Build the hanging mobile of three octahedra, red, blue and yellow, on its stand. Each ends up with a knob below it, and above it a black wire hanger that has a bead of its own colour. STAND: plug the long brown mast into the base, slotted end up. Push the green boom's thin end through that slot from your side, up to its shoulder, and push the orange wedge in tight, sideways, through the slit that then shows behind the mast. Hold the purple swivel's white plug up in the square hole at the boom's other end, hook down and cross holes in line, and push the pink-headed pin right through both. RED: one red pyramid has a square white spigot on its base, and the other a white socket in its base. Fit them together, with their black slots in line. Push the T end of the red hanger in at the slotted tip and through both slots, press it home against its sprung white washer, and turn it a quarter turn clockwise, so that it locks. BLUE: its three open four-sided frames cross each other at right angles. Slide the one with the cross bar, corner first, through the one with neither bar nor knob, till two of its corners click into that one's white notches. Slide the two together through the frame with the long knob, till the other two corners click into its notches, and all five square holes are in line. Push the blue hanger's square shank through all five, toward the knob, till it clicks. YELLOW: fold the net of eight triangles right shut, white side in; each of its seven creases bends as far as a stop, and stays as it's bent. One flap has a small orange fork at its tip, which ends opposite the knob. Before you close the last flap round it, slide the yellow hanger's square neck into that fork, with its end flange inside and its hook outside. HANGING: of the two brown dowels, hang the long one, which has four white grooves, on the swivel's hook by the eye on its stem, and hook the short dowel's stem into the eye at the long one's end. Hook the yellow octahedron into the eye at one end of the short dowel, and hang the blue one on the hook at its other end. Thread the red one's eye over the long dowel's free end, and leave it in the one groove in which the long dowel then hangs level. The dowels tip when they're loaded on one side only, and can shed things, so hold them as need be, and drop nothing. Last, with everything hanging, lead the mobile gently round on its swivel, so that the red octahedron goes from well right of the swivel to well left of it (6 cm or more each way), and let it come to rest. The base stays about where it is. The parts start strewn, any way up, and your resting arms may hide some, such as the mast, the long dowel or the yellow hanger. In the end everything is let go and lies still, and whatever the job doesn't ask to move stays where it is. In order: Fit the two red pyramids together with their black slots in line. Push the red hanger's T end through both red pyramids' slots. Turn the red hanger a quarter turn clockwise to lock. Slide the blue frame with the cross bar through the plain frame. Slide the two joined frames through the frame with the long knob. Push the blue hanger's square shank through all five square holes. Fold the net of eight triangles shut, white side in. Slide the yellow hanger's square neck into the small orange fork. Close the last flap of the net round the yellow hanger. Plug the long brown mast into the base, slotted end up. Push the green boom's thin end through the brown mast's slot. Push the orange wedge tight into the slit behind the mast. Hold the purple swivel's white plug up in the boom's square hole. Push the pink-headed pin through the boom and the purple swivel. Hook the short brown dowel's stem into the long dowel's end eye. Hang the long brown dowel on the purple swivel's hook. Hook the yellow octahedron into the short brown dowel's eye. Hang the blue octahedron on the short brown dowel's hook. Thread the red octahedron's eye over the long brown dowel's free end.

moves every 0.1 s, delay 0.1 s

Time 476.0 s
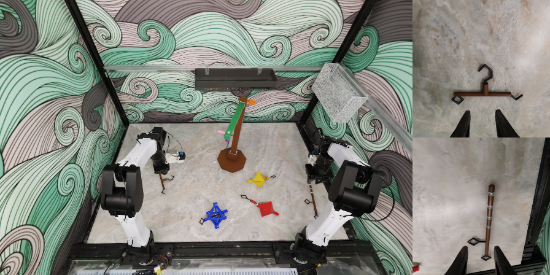C549 R626700355506599488598492484031 L449696370505600506532504405031

R503503473485501504500 L491517488491497504500
R503504473485501504500 L491517488491498504500
R502503473485501504500 L491516489491498504500
R501503473485501504500 L491516489491498505500
